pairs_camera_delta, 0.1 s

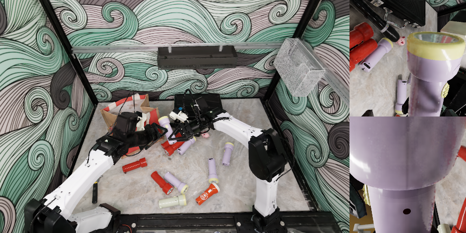R -13 95 779, -89 45 -9, 6 31 95, 37. L -59 78 774, 68 -5 73, 60 -55 -59, 64. Camera 879, -3 -66 -75

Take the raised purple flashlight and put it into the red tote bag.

R: position x=+0 y=+0 z=+0 grip=-20 | L: position x=+16 y=-18 z=+7 rotation rx=+3.3 ry=+1.3 rz=-0.5 grip=+1
